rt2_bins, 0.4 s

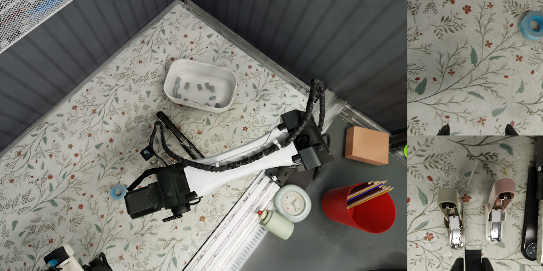R 240 4 112, 28 -7 -96, -13 -99 4, 12. L 245 295 129, 48 -10 -87, -21 -98 0, 47. Camera 139 -8 760, 18 -21 -96, -76 -65 0

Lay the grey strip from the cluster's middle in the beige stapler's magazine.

0 122 140 119 126 128 135 232 128 128 128 128 128 128 128
